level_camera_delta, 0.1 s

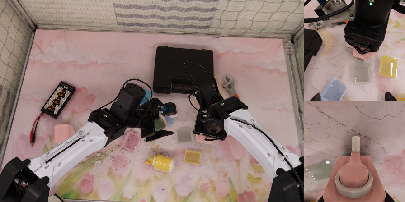R 194 836 201, 2 100 1, 97 -1 -24, 55. L 52 759 216, 80 59 10, 12 0 -99, 77. Camera 911, 0 94 35, 100 0 0

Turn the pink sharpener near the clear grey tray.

R500463503502492501459 L500500500500500500499
